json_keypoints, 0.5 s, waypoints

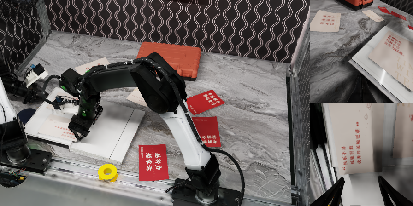R 132 129 61, 2 26 -97, 100 -9 -1, 73. L 285 345 24, 35 -75 -56, -82 -54 20, 0. Camera -569 -286 938, 70 17 -70, 23 -97 0
{"right": {"points": [130.3, 97.7, 177.3, 85.7, 133.0, 61.8, 178.7, 125.1, 61.1]}, "left": {"points": [242.5, 435.1, 91.4, 276.6, 340.0, 25.9, 293.0, 350.7, 21.8]}}

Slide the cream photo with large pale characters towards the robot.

{"right": {"points": [130.3, 96.7, 165.4, 89.4, 129.0, 49.6, 172.1, 122.7, 48.3]}, "left": {"points": [241.9, 434.4, 91.5, 275.9, 339.4, 25.8, 292.4, 350.1, 21.9]}}
